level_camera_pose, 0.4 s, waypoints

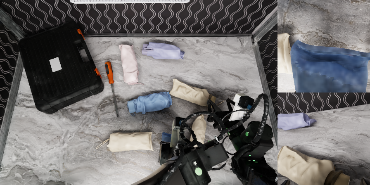R 297 638 174, -16 36 92, 98 20 9, 78. L 112 650 8, -2 97 23, 99 4 -10, 55. Camera 754, 0 95 32, 100 0 0
R574659293484536592598520509078 L528662252498597523599504490055

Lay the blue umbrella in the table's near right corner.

R559656282467547582594515529078 L516655258495597524599502515015
